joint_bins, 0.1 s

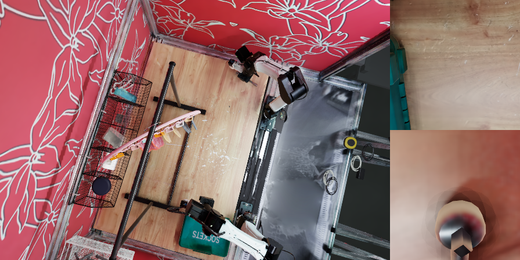R joints -39 93 51 -49 1 -21, 193 -471 13, -1 0 -100, -32 -95 0, 9. L joints -13 78 65 -68 -3 -12, 249 258 134, 16 0 -99, 0 -100 0, 55. Camera 350 20 1314, 3 -9 -100, -96 -27 0

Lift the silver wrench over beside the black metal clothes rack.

140 116 127 116 129 141 0 128 128 128 128 128 128 150
